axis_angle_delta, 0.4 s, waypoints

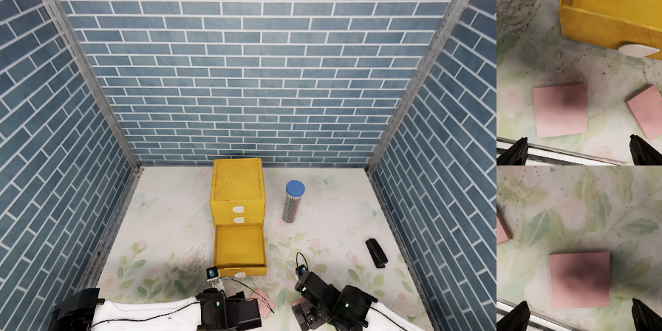R 123 -186 70, 25 10 -96, 45 -89 2, 93. L 111 78 89, 37 3 -93, 27 -96 8, 93. Camera -65 0 888, 68 1 -73, 2 -100 0

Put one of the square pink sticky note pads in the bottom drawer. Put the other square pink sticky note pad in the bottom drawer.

right position: -0.8 -0.4 -0.4; rotation: 0.28 0.81 0.52 2.0; gripper: 9.3
left position: -1.0 1.3 -1.9; rotation: 0.73 0.04 0.68 4.7; gripper: 9.3
